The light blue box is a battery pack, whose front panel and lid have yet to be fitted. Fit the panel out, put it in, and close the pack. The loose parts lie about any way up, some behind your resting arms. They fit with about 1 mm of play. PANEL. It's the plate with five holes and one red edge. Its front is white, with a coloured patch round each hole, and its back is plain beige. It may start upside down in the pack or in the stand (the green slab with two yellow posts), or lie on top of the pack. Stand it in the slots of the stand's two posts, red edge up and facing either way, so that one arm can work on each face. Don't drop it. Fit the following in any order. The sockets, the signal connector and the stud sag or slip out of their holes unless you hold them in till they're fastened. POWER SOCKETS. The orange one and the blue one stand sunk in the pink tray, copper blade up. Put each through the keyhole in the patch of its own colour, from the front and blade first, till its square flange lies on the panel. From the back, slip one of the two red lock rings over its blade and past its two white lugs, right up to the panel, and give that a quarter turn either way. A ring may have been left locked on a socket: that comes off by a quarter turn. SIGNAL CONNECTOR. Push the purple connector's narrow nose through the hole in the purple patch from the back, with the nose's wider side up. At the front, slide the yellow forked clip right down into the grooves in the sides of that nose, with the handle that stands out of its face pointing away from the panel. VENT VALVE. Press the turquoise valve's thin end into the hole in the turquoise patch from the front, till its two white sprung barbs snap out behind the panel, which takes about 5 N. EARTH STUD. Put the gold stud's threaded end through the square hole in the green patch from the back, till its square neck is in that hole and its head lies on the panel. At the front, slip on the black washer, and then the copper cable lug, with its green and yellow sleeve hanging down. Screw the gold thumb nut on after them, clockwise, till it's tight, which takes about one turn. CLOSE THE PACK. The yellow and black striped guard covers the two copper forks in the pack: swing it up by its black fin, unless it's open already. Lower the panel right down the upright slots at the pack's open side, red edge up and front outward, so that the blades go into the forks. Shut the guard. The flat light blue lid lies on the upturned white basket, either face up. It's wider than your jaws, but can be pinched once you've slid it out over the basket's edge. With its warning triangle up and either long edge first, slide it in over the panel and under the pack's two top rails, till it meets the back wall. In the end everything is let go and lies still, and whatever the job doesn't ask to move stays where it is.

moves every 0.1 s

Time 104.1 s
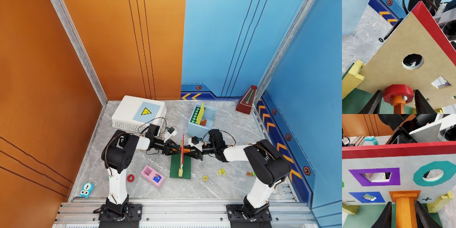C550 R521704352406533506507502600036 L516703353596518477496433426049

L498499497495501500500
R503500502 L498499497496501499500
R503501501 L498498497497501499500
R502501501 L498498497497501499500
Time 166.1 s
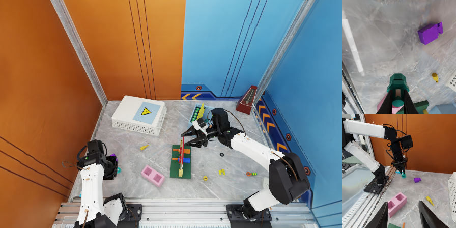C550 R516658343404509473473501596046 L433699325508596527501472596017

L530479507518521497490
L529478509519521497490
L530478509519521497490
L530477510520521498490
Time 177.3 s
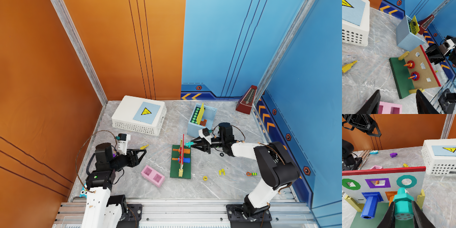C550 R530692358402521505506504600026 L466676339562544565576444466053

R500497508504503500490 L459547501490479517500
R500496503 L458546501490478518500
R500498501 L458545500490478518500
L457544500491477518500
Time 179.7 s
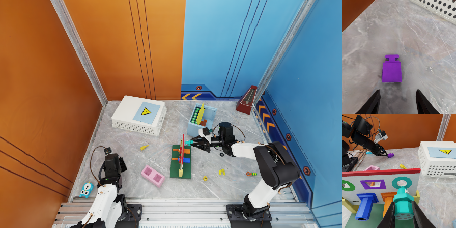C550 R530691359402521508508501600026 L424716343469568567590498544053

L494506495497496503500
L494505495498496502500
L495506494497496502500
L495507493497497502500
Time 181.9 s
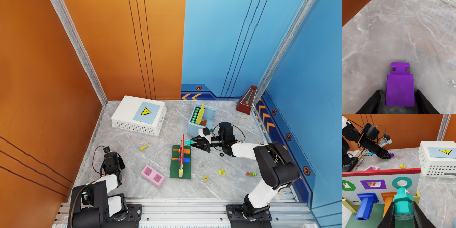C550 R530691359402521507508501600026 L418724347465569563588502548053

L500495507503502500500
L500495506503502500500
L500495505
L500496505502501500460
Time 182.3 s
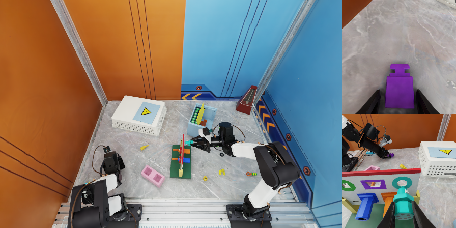C550 R530691359402521507508501600026 L418723348465569564588501547043

L500497504501501500460
L500497503501500500466
L500498502501500500466
L500499501501500500467
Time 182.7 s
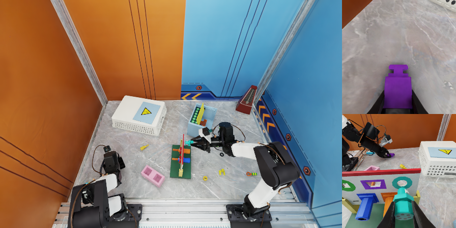C550 R530691359402521507508501600026 L418723349466568565589501546034

L500486501
L500473501
L506464500500504500490
L513467496497508500490
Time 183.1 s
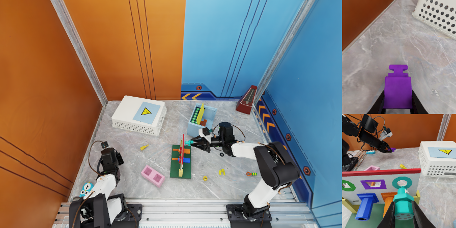C550 R530691359402521507508501600026 L418711352465562570589499545034

L525487490492516500490
L534503487489522500490
L541509488490526500490
L542505491492528500490
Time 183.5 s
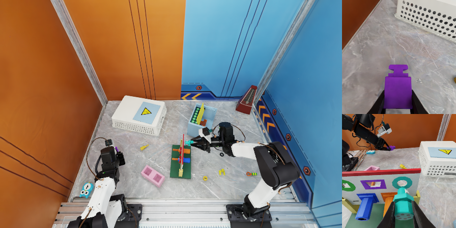C550 R530691359402521507508501600026 L424707351476565572595501531034

L543500494494529500490
L542497496495529500490
L543495497497529501490
L543494496498529501490
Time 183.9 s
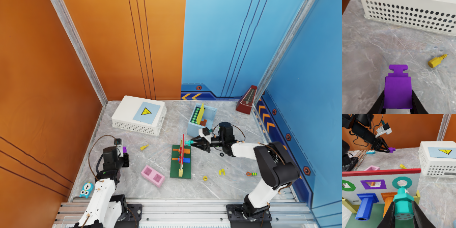C550 R530691359402521507508501600026 L437706350498567574600503501034

L543494496498530501490
L543493496498530500490
L543492496498530500490
L544493495497530500490
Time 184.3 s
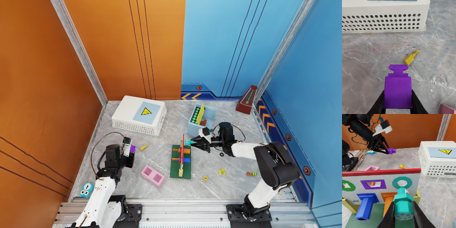C550 R530691359402521507508501600026 L449703351518567572596504473034

L543494494497530500490
L543494494497530500490
L542494493498530500490
L543493492498530500490
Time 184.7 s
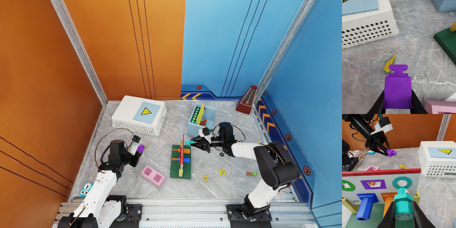C550 R530691359402521507508501600026 L460700351536569563585504447034

L543493491498530500490
L543493491498530500490
L542493491498530499490
L541493490497530499490
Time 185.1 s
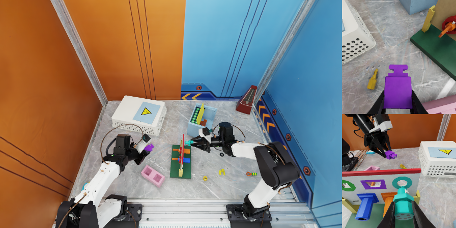C550 R530691359402521507508501600026 L470698351549569553569505428034

L541493489497530499490
L541493488497530499490
L541493486497530499490
L540493485496530499490
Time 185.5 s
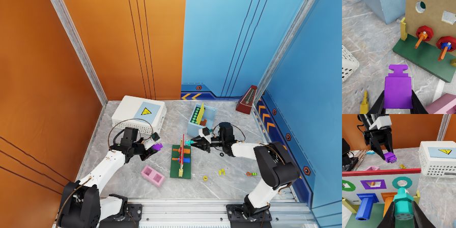C550 R530691359402521507508501600026 L483695352562570535544506410034

L539493484496530500490
L537494484495529500490
L527498483495522499490
L523499482494519499490
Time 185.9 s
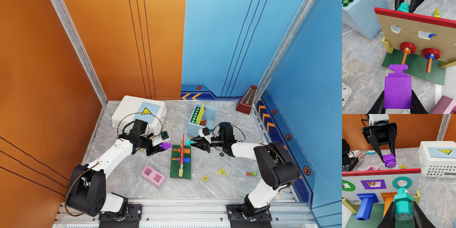C550 R530691359402521507508501600026 L493692352568571520521507402034

L520500480494518499490
L521498483494517499490
L519498483494516499490
L513499483494511499490
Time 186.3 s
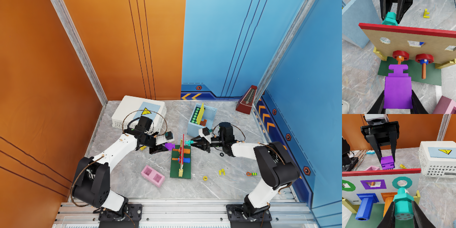C550 R530691359402521507508501600026 L498691352569571511509507401034

L511500483493510499490
L510500483493510499490
L512500484493510499490
L513500484493510499490
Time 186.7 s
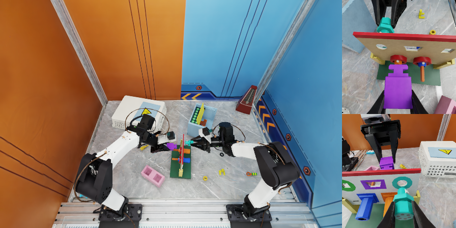C550 R530691359402521507508501600026 L500691352569572506501508400034

L513500483493510499490
L510500484493508499490
L506501484493506498490
L504501483493504498490
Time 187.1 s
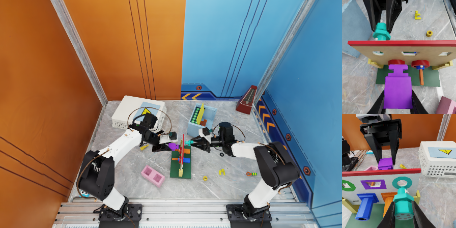C550 R530691359402521507508501600026 L502690351569572503496508400034

L503501484493504498490
L503501484493503499490
L503502485492503499490
L503501487493502499490
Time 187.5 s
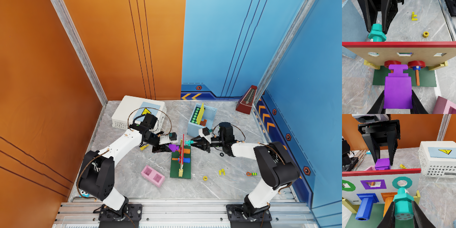C550 R530691359402521507508501600026 L503690349570572499494505400034

L502501491495502499490
L501500495
hold
hold
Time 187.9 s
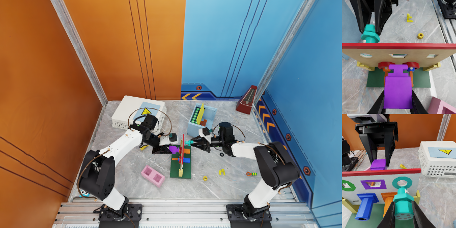C550 R530691359402521507508501600026 L503691347570571495493501400034

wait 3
L503501501
L506503500
L508503501
L509502502
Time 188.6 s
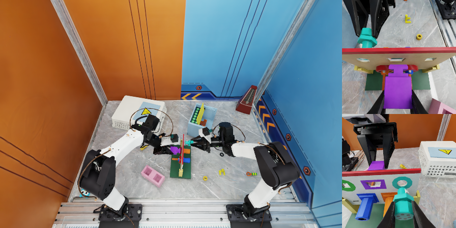C550 R530691359402521507508501600026 L505691346570571494490501400034

L506502503
L505501504501497500490
L505501504501497501490
L505502504501497501490
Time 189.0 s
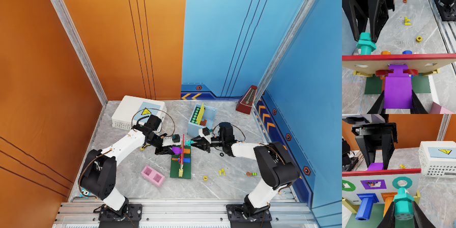C550 R530691359402521507508501600026 L507691346571570494490501401034

L505502504501497501490
L504502504501497501490
L504502505
L504502505
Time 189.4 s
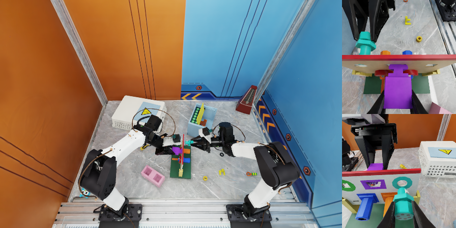C550 R530691359402521507508501600026 L507691346570571494491500400034

L504502505
L504501505
L504501505
L504501504
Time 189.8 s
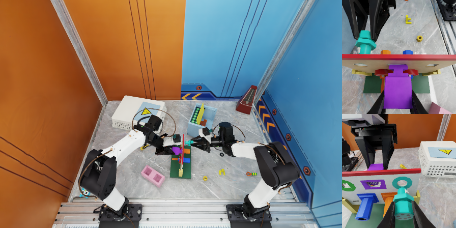C550 R530691359402521507508501600026 L507691346569572494492500400034

L504500504
L504500504
hold
L495501500
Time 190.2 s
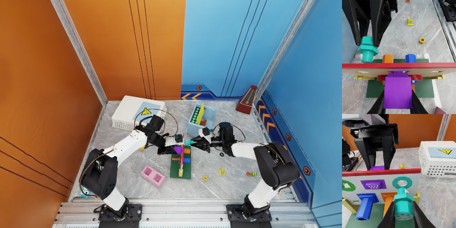C550 R530691359402521507508501600026 L510691347570571496491503400034

L495500499
L495501499
L497501498
L500501498
L503501498
L505501498
L507501498
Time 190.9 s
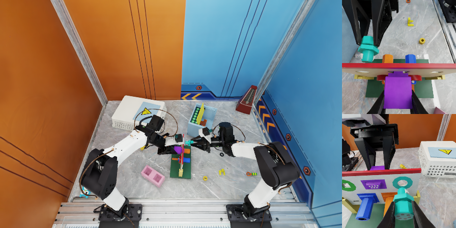C550 R530691359402521507508501600026 L510691347570571496492502400034

L508501499
L508501499
L506501499
L504501500
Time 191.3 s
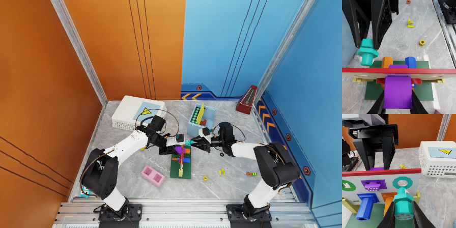C550 R530691359402521507508501600026 L511691347571571496493501400034

L503501500
L502501500
hold
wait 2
R498499501500499503490
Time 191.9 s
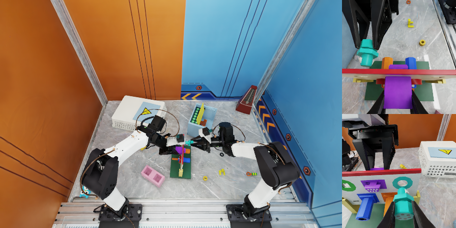C550 R530691359402521507508501600026 L511691347570571496493501400034

R495498501500499505490
R493498502500499505490
R492502501499499503490
R492504502
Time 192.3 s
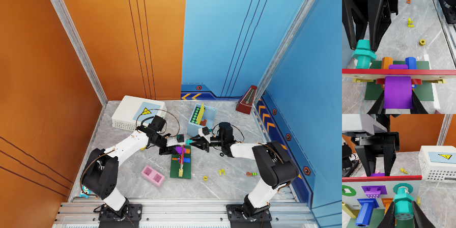C550 R528689359402517507507500600026 L511691346570571496493502400034

R492505502
R495506503
R497507504
R497507504
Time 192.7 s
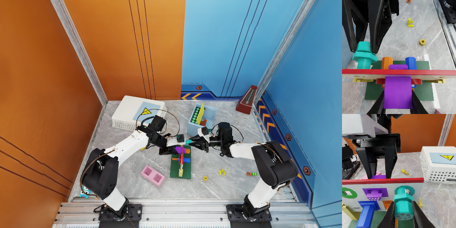C550 R527689358401516506506501600026 L511691346570571496493502400034

R497506504
R497507504
R497507504
R497506504
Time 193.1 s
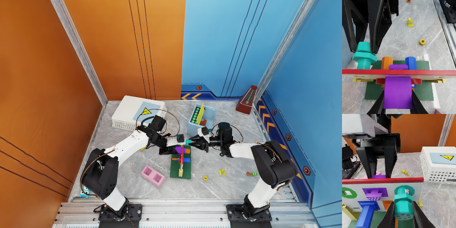C550 R527689359401516506506501600026 L511691346570572496493502400034

R497506504
R497506504
R497506504
R498506504
R497506504
R497506504
R497506504
R498506504
R498506504
R500506504
R502506503
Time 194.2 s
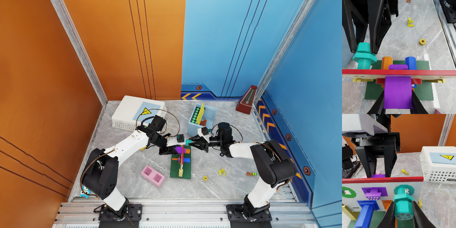C550 R527689359401515505506501600026 L511691346570572496493502400034

R502505503
R502505503
R502505503
R502505503
R502505503
R502505503
R501504502
R501502502
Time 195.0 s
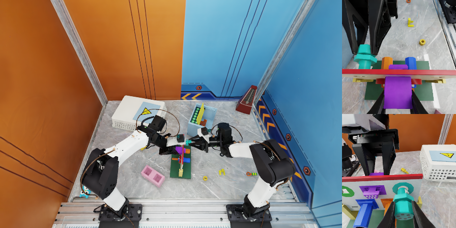C550 R527691359402516506506502600026 L511691346570572496493501400034

hold
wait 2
R499499500
R497498500
R497498500
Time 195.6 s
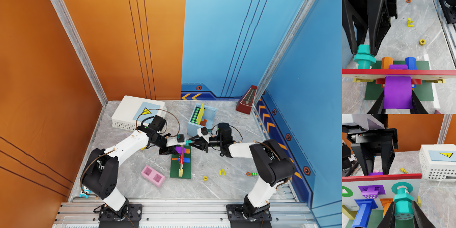C550 R527691359402517507507502600026 L511691346570572496493501400034

R497498500
R497498500
R498498500
R498498500
R498498500
R498498500
R498498500
R498498500
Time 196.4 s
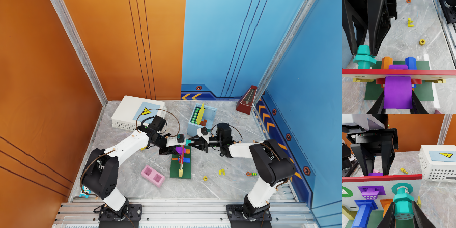C550 R527691359402516507507501600026 L511691346570572496493501400034

R499498500
hold
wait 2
R497499501
R493499501
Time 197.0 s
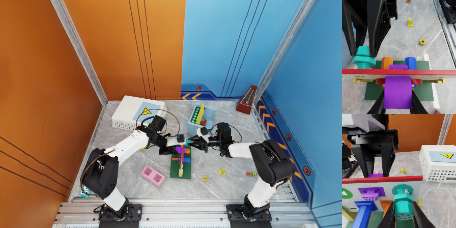C550 R526690359402516506507502600026 L511691346570572496493501400034

R491499501
R490500501
R492499501
R491499501
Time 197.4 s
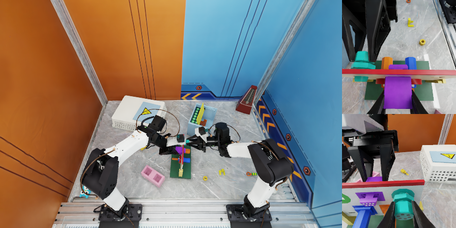C550 R524690360402517506507502600026 L511691346570572496493501400034

R490499501
R492499501
R495499501
R495499501
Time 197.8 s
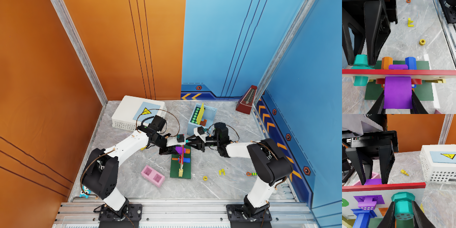C550 R523690360402517506507503600026 L511691346570572496493502400034

R495499501
R495500501
R495499501
R495499501
R495499501
R495499501
R495499500
R495499500
R495499501
R495499500
R495499500
R495499500503500500514
R495499500503500500514
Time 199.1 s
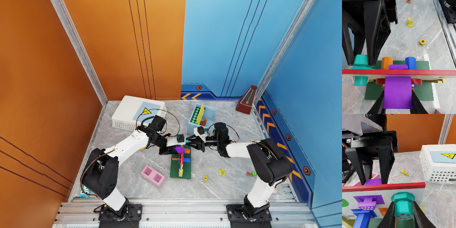C550 R522690360402517506507503600033 L511691346570572496493502400034

R495499500503500500513
hold
R503502503
R503502502
